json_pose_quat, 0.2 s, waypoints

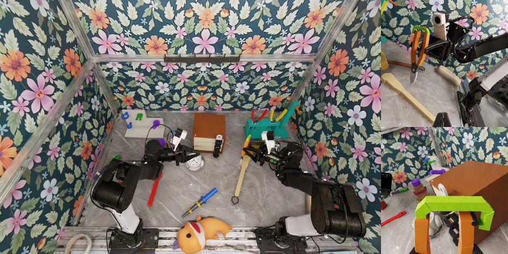R 336 -194 190, 52 85 -9, 80 -52 -31, 43. L 287 43 217, 0 -100 5, -83 2 56, 0. Camera -119 66 889, 64 1 -77, 0 -100 -1
{"right": {"position": [0.336, -0.194, 0.190], "rotation": [0.418, -0.693, -0.255, -0.529], "gripper": 0.043}, "left": {"position": [0.287, 0.043, 0.217], "rotation": [0.639, 0.611, -0.322, 0.339], "gripper": 0.000}}

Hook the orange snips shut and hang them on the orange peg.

{"right": {"position": [0.354, -0.229, 0.178], "rotation": [0.385, -0.720, -0.214, -0.536], "gripper": 0.000}, "left": {"position": [0.289, 0.043, 0.216], "rotation": [0.638, 0.612, -0.320, 0.340]}}
